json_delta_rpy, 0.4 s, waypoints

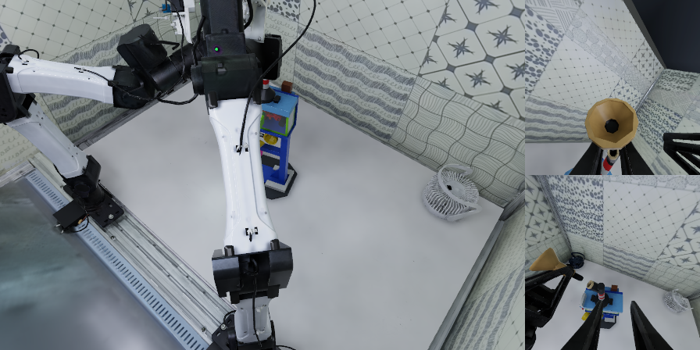R 335 -47 485, 89 29 -36, 34 -93 10, 33. L 363 62 464, 89 -34 31, -46 -71 53, 18. Camera -112 -423 856, 46 40 -79, 66 -75 0

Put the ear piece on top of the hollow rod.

{"right": {"position": {"x": 0.1, "y": 0.1, "z": 0.2}, "rotation": {"roll": 0.1, "pitch": 0.0, "yaw": 0.0}, "grip": 0.39}, "left": {"position": {"x": 3.7, "y": -9.1, "z": -10.9}, "rotation": {"roll": 0.1, "pitch": 0.6, "yaw": -0.9}, "grip": 0.00}}
